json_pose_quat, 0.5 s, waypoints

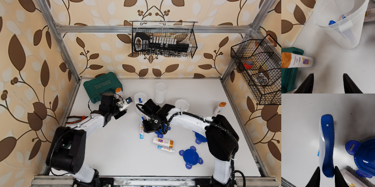R 272 32 67, 9 32 -94, 33 -90 -28, 25. L 406 176 109, 66 -39 -64, -73 -51 -44, 50. Camera -119 61 887, 63 1 -78, 0 -100 -1
{"right": {"position": [0.272, 0.032, 0.067], "rotation": [0.155, -0.972, -0.160, -0.071], "gripper": 0.025}, "left": {"position": [0.406, 0.176, 0.109], "rotation": [0.016, -0.759, 0.493, -0.425], "gripper": 0.050}}

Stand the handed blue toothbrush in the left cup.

{"right": {"position": [0.287, 0.039, 0.102], "rotation": [0.244, -0.892, -0.325, -0.200], "gripper": 0.018}, "left": {"position": [0.371, 0.153, 0.174], "rotation": [-0.099, -0.662, 0.644, -0.371], "gripper": 0.043}}
